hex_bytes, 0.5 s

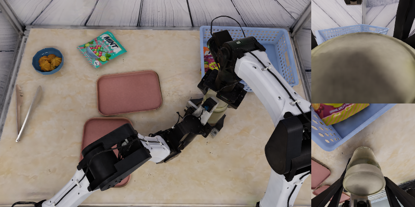R 206 732 361, 2 100 -1, 81 -2 -58, 80. L 202 808 355, 68 24 69, 71 0 -70, 84. Camera 856, 1 91 42, 100 -1 0

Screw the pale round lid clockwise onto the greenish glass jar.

8008007FE8038038F521880080080080A7EE7FA283
